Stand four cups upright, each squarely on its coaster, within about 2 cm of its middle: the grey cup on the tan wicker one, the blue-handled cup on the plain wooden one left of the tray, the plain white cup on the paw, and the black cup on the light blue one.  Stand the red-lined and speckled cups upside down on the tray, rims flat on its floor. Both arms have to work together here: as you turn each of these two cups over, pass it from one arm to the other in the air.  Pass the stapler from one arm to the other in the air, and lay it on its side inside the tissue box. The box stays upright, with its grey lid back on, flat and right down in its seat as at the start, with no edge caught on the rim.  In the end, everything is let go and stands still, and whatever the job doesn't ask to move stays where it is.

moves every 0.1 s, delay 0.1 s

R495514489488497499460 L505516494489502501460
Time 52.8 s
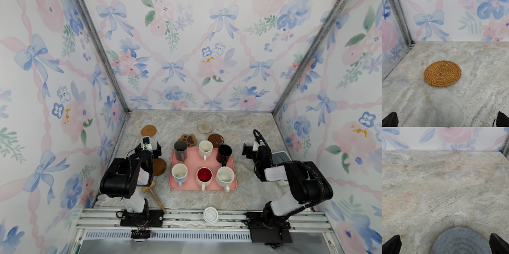C552 R598711381512539591599491490093 L442702379480522596598506519093

R490529479476495498460 L510532488477505501460
R482525472470492497462 L516530484472508501461
R476514472468489497482 L522521484471510501482
R470504470467486497491 L527512485472512501490
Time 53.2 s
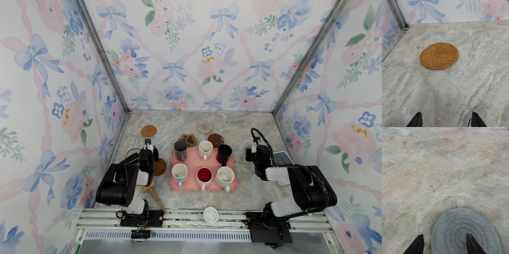C552 R596716376510555583599489496041 L444708375483537591598510515041

R469500467466484496500 L529509483470514501500
R466498463463483496500 L531507480468515501500
R465495460462482496500 L533504477466516501500
R463489463463481496500 L537499476465518501500
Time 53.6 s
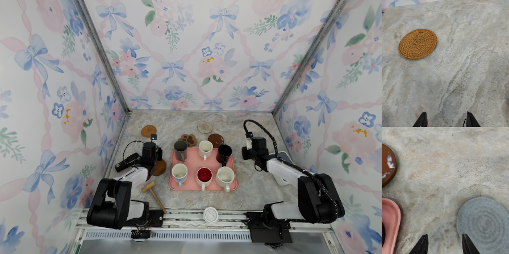C552 R585711371500575566598488514037 L453706374494557582599512499036

R462487465463481496500 L538496474464519501500
R464491471466482496500 L539491476465519500500
R468491475471484496500 L539492477465519500500
R474491486480487498500 L536493481469517501500
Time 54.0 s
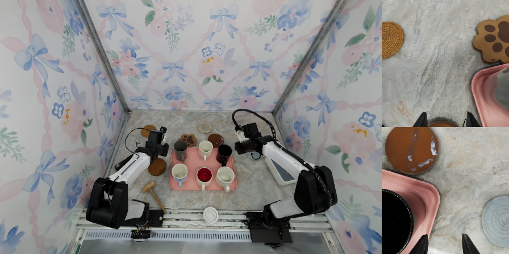C552 R570702369491591541593494535037 L467698372508579560597509475036

R476489497488490499500 L533492485473515501500
R485494498493493500500 L527490494482512500500
R492498495495495500500 L523487503489509499500
R497502491495497499500 L514491501494506499500
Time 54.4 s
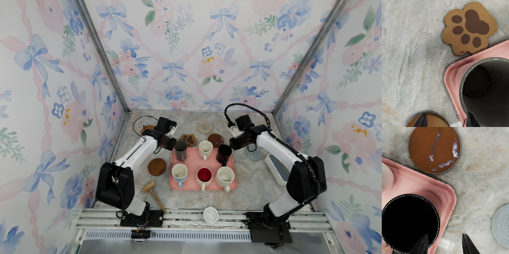C552 R565699370488593534591496542037 L476694373514588545593504463036

R498501493496497499500 L508495498496504499500
R498500495497497500500 L504499494497502500500
R497500496498497500500 L503499495497502500500
R497500497 L503498497
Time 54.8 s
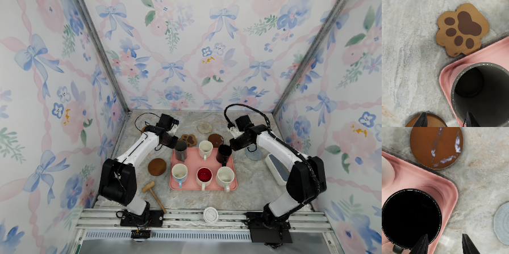C552 R565699369488594531590497543037 L478693373516590541592502460036

R498500498 L502498498
L503497500
L502498500
hold
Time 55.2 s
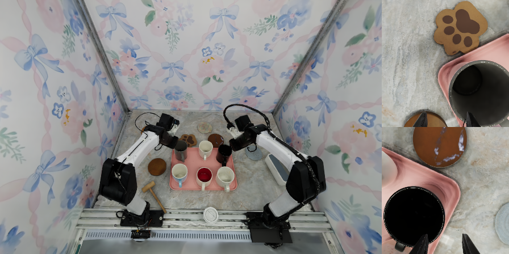C552 R564699368488595530589498545037 L479692372516590540591502459036

hold
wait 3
R496506506502501501500 L504505507502500499500
R493513512504501502500 L508511514504499498500
R492521513503501501500 L509518516504499498500
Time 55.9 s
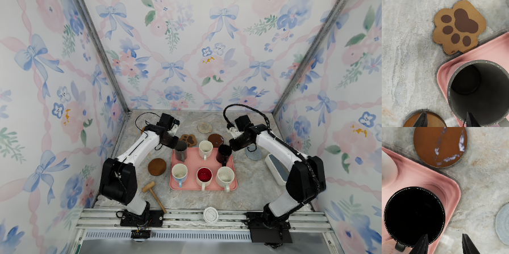C552 R564699369487594531589498545037 L479693373516590540591501459036

R494528510 L508524514503499499500
R497526506 L505525509
R499522504500502500500 L503522506500499500500
R499517503 L501518505
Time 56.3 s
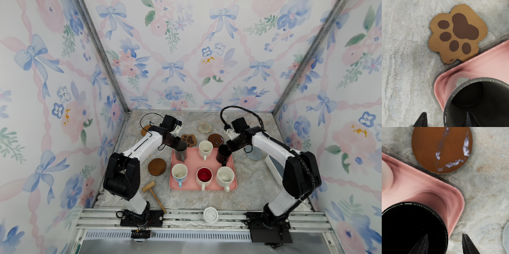C552 R562706371487594531589498546037 L482699376518590541591502458036

R499515502500502500500 L500516504500498500500
R501513499 L499514501
R502510498498502499500 L498511499499498500500
R502508498498502499484 L498509498499498500484
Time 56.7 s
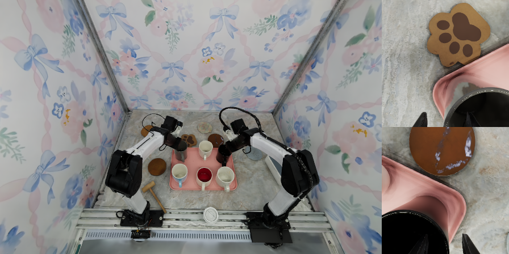C552 R562709372487594531589498546037 L483702377518590540590501457036

R502507498499502499484 L498508498499498500484
R502505498499502500485 L498508498499498500485
R502504499499502500493 L498508498499498500493
R502504499500502500494 L498508498499498500494
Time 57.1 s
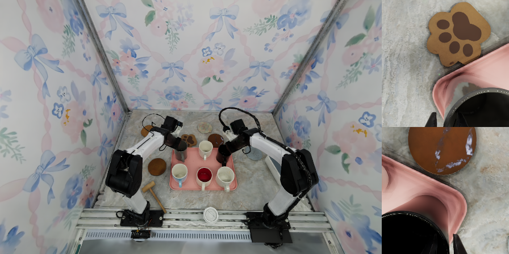C552 R562710372487594530589498546015 L482702377518590540591501458015

R502504499 L498507499
R502504499500501500486 L499505500500499500487
R501503500500501500487 L499502500500499501488
R501501500500500500495 L498503499500499501493
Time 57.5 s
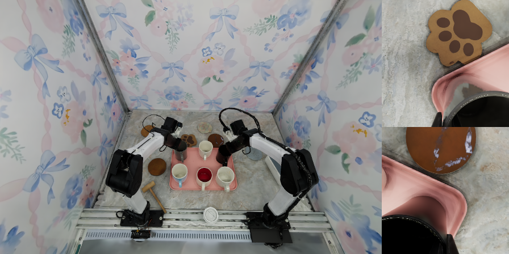C552 R562711371487595530589498545006 L482703377518590540591501459008

R501501500500501500495 L499503499500500501493
R502502497499500499495 L498505496498500501493
R503504494497500499495 L497507492496500502493
R504493491496500498495 L496494489495500502493
R505482488494500497495 L495482487493500503493
R517469494496505498495 L482470500495496502493
R527457503500509500495 L470459516498491501493
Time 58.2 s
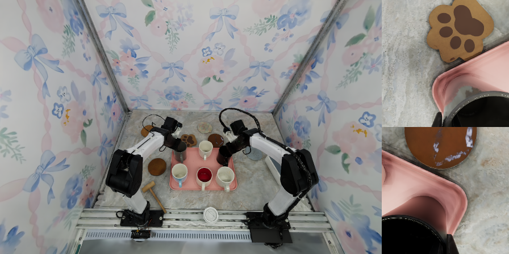C552 R563711369489596526589498545006 L481703375515592537591501459008

R545460513505516502495 L454460539504486499493
R562465519508522502495 L440466553507481498493
R571471517508525502495 L434476553506480499493
R572477514507525501495 L434482549504481499493
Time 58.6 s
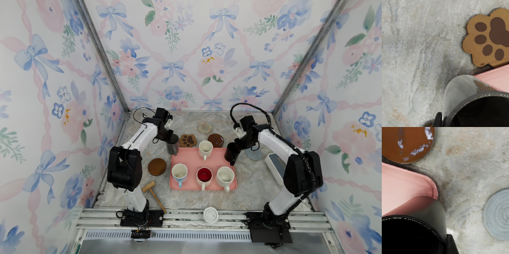C552 R578705371494596526596498528006 L466697386508592537597502475008

R569483512506523501495 L437482547504481499493
R566485513507521500495 L436479547504481499493
R557489513508516500495 L438478548506481499493
R549494515508512500495 L439479548506483500493
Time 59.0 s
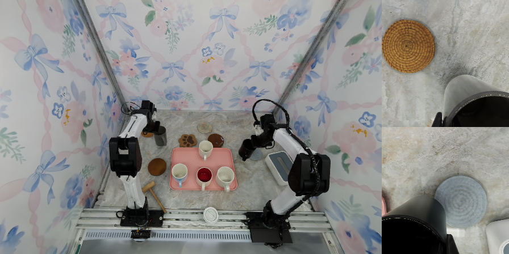C552 R601704373502596528600498502006 L445699402499593536600502496008

R536501511506507500495 L447483543507487500493
R527506507503503500495 L453487540507490500493
R514504506 L464491529506494500493
R505498507503497500495 L473492523506497500493
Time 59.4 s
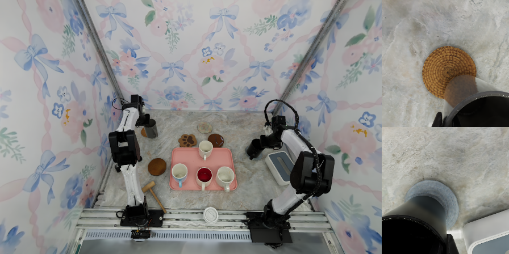C552 R614708373506596528599497490006 L426702417493592538599503512008

R500492509505497500495 L484486515506499500493
R500489509505497501495 L491483511505500500493
R499490508505498501495 L494483509505501500493
R499490507504498501495 L495483507505501500493
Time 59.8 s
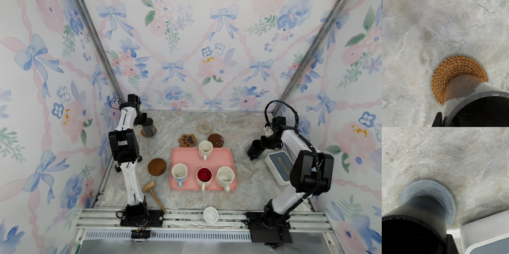C552 R614709374506596528600497491006 L424703419493592538599502514008

R500490507504498501495 L495483506505501500493
R500490506504499500495 L495483506505501500493
R501491506504499500495 L496483506505501500493
R501491506503500500495 L498485506505501500493
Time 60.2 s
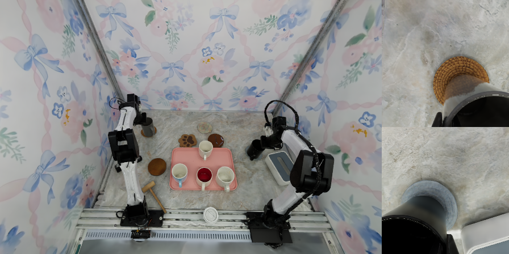C552 R613709374504596529600498493006 L422702419493592539599502514008

R501491505 L501488505504501500493
R501493503 L503492503
R500497500 L502492503
R500499498 L502492503
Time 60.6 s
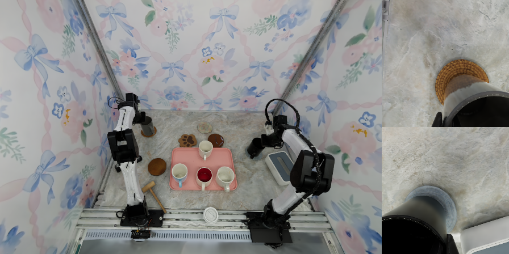C552 R614707376504595532600498493006 L422701420493591540599501513008

R500499498 L501492503
R500499498 L501493503
R500499498 L501493503
R500499498 L501494502
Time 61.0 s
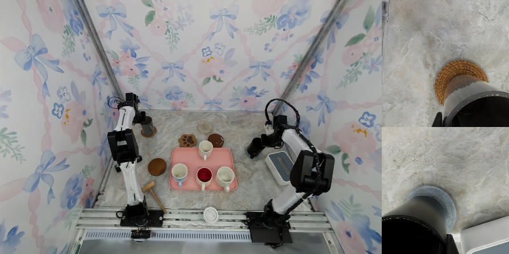C552 R614707376504595532600498493006 L422700420494591541599501513008

R500500498 L501494501
L500495501
L500495500
L500495500
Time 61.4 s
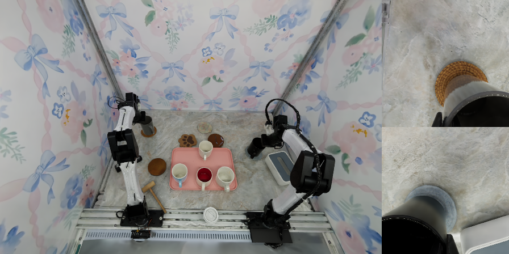C552 R614706376504595532600498493006 L422700421493591542599501513008

L500495500
L500496500
L500496500
L500496500
L500498500
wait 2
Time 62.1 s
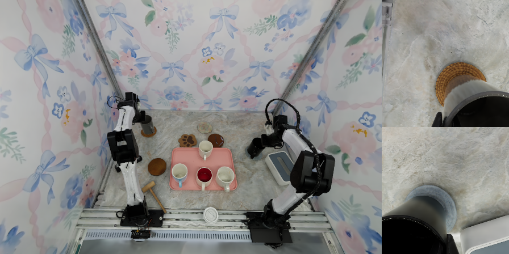C552 R614706376504595532600498493006 L422699421493590543599501513008

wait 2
R503505500501500500495 L496505503
R505509500502500499495 L493509506501500500493
R505511501 L493512507
R504510502 L494519506
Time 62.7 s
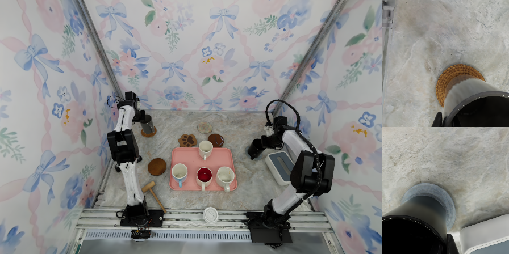C552 R614708374504595531600498492006 L422698422493589544599501513008

R502508505503499499495 L494524502
R502508505 L495529499497500499493
R501506504502499500495 L496531496495499499493
R500506502500499500495 L497530494494499498493
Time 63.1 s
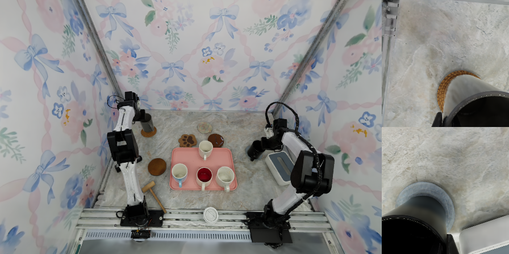C552 R615711374505595532600498491006 L421699423492588546599502513008

R500506502500499500535 L497525495494499499533
R500505502500498500535 L497524495495499499533
R500507498498499500524 L497525493493499499524
R500508493496499500500 L498528488491499498500
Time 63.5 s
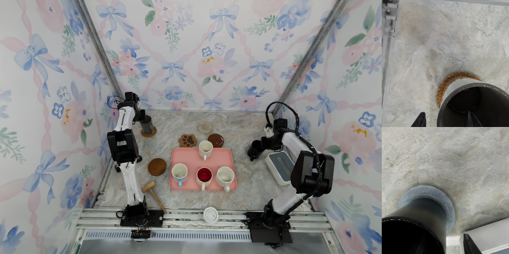C552 R615711375504594534600499492039 L421698424492587548599502512039

R499501486494499500500 L500521480489499498500
R498493480492499500500 L501512473488500498500
R497483472491498500500 L501499468489500498500
R496475470490497501500 L501485467491500498500
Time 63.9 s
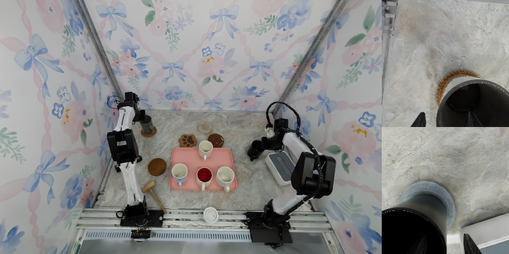C552 R614707372504595532600499492040 L422697422493588546599501512039

R506475459486491500500 L518482465493504499500
R516478449481486500500 L535486465494508500500
R531494442476480499500 L558503463492514501500
R539506440473476498500 L575520463489518501500
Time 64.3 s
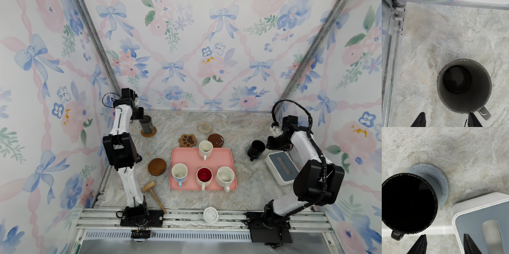C552 R620696362503597525600498498040 L428683414495586550600502508039

R537514446474475499467 L582532464487520501500
R533518453476476499467 L578535465487520502500
R526519465480480499484 L573533464488519502500
R521518473483484499500 L571529464489518503500
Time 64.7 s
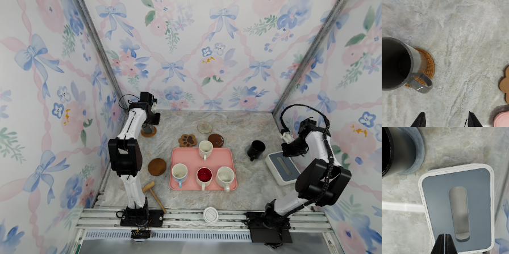C552 R632697351502599512599496513004 L453686405504589545599502487039

R512514483487489500500 L571526464490518503500
R506512488489492501500 L570527464490518504500
R501511491490494501500 L568528462490517505500
R500511491491496502500 L566530462489517506500
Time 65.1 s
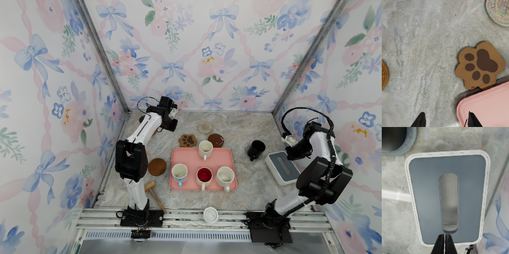C552 R636697348504600507597495522004 L482687394515590540592502462039

R500512491491497502500 L564529462489516506500
R500512491491497502500 L561530463489516507500
R500510492492498502500 L553531468489513507500
R500505494495499501500 L547533474489511508500
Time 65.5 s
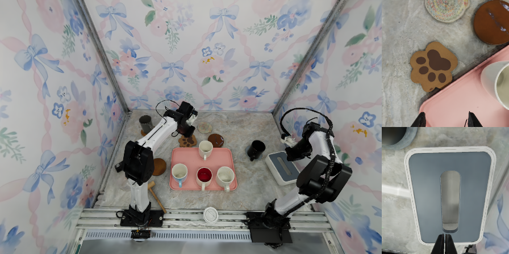C552 R636700346502600501597498525004 L507686383524590536582501443039

R500501497 L533537480488508508500
L524538484489506509500
L509536487490503509500
L500534490490500509500
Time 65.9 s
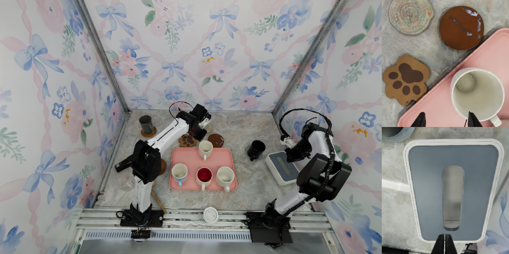C552 R636700345502600499597499526004 L518687380527591533576501436039

L493534491490499509500
L493534492491499509500
L492535492491499509500
L492535492491499509500
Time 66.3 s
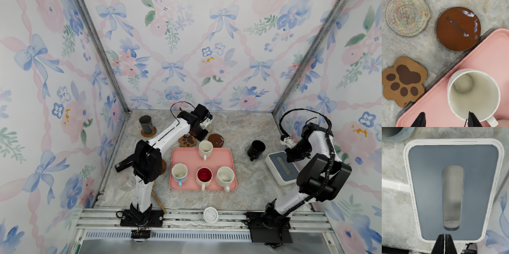C552 R636700345502600499597499526004 L519688379526591532576501435039

L493532492491499508500
L495524493493499506500
L497513494496500503500
L498504496
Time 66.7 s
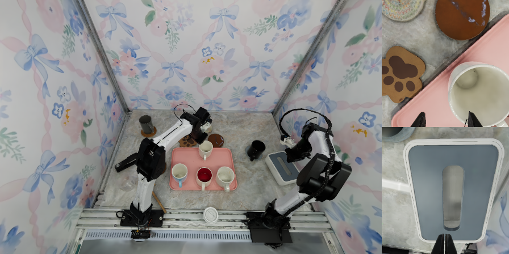C552 R636700345502600499597499526004 L517695378520595526576502436039

L499501498
hold
L500497500
L500497500
